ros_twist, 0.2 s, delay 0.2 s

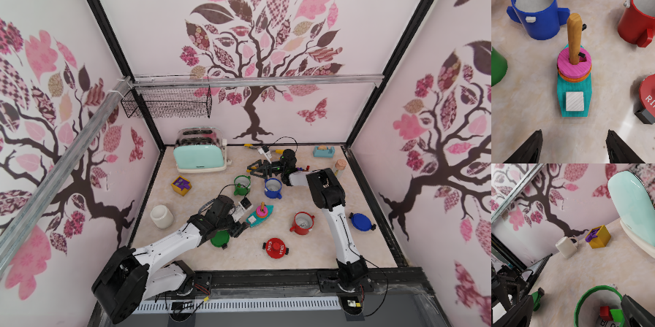R 450 36 131, -15 99 2, 80 14 -58, 85. L 216 82 95, 39 -58 -72, -84 -55 0, 60. Camera -139 68 879, 65 0 -76, -2 -100 -1

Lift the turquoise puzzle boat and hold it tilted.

right_twist: {linear: {x: 0.000, y: 0.000, z: 0.000}, angular: {x: 0.00, y: 0.00, z: 0.00}}
right_gripper: {position: 0.085}
left_twist: {linear: {x: 0.035, y: -0.064, z: -0.080}, angular: {x: 0.02, y: 0.00, z: -0.03}}
left_gripper: {position: 0.060}
